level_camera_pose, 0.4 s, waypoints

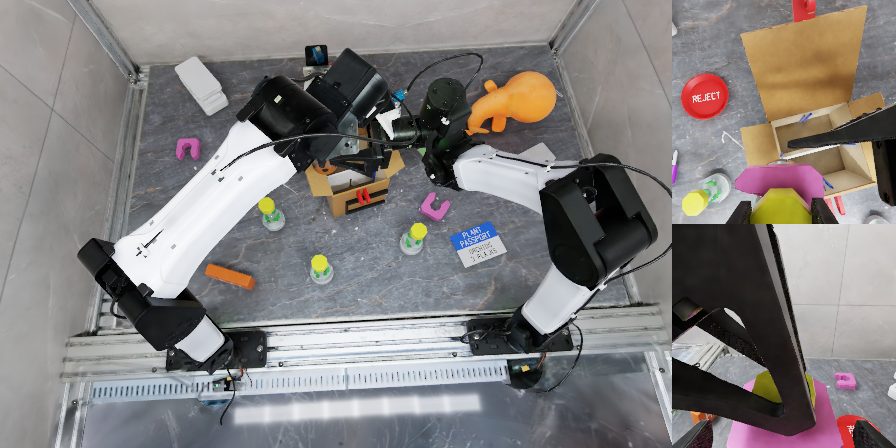R -10 550 350, -99 -1 -12, -12 0 99, 80. L -30 521 348, -4 82 57, 100 -1 7, 31. Camera 804, -1 94 34, 100 2 0
R497637337401499488488500599080 L493630337496582557600499507031

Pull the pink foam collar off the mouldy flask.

R497638338401499489489501599078 L493630337496582558600500508000
